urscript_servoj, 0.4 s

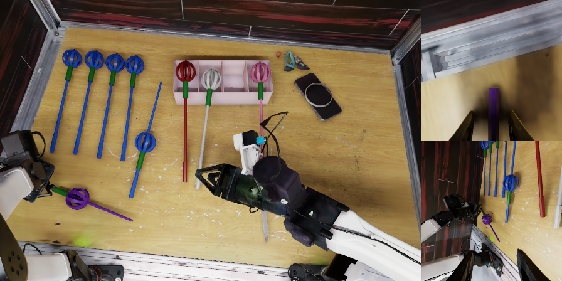R joints 51 65 38 0 -11 68, 204 2 193, 40 80 -44, 7 -51 -86, 50. L joints 23 86 35 -18 -22 -42, 243 470 14, 18 46 -87, 93 -36 0, 39. Camera 1 6 846, 40 -2 -92, 0 -100 2
servoj([0.8829, 1.1305, 0.6651, 0.0021, -0.1923, 1.1809]) # right
rq_move(119) # right
servoj([0.3944, 1.5010, 0.6193, -0.3115, -0.3773, -0.7408]) # left
rq_move(149) # left

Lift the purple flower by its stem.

rq_move(118) # right
servoj([0.3944, 1.5012, 0.6191, -0.3090, -0.3753, -0.7364]) # left
rq_move(156) # left
